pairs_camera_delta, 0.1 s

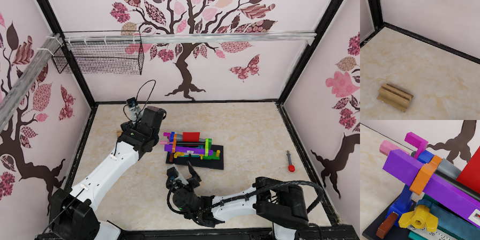R 1 198 814, -21 -65 73, 87 -46 -16, 75. L -173 0 807, -41 -33 85, 88 -40 26, 83. Camera 894, 0 -64 -77

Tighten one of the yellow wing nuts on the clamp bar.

R: position x=-8 y=+0 z=-10 rotation rx=+7.0 ry=+3.5 rz=+7.5 grip=+1 | L: position x=+0 y=+0 z=+0 rotation rx=-0.1 ry=+0.0 rz=-0.1
